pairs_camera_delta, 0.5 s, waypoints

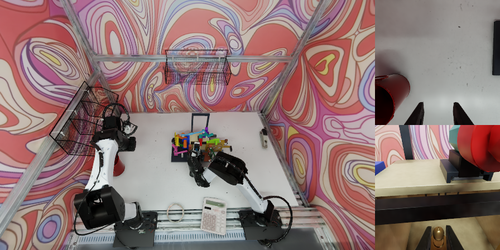R 57 137 976, 10 -72 68, 99 9 -5, 16. L -296 112 802, 3 27 96, 100 -4 -2, 33. Camera 890, 1 -64 -77

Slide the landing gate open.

R: position x=+0 y=+3 z=+2 rotation rx=-0.6 ry=+0.4 rz=-0.4 grip=+15 | L: position x=+0 y=+0 z=+0 grip=+1
